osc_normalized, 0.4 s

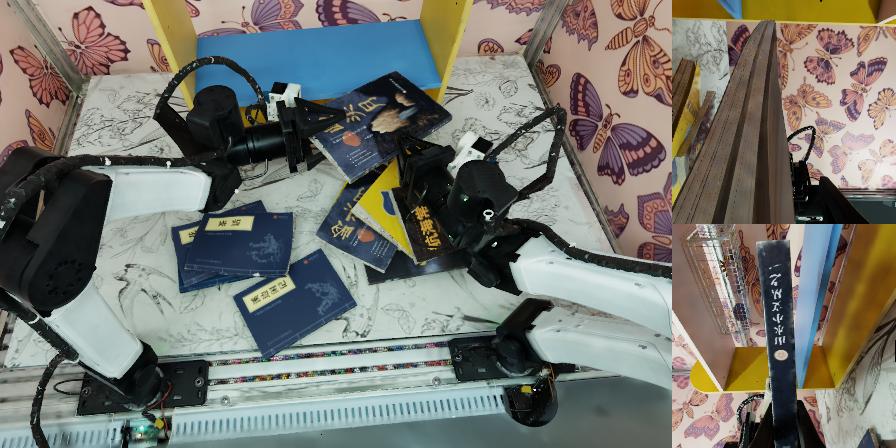R 306 -138 208, 94 35 -5, -4 -3 -100, 13. L 328 -38 222, 17 -99 -1, 1 0 100, 55. Camera -115 2 710, 49 -4 -87, -8 -100 0

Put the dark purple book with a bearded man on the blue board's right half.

[-0.001, 0.001, 0.002, 0.003, 0.004, 0.000, 1.00, -0.051, 0.246, -0.010, 0.009, 0.009, 0.001, -0.29]
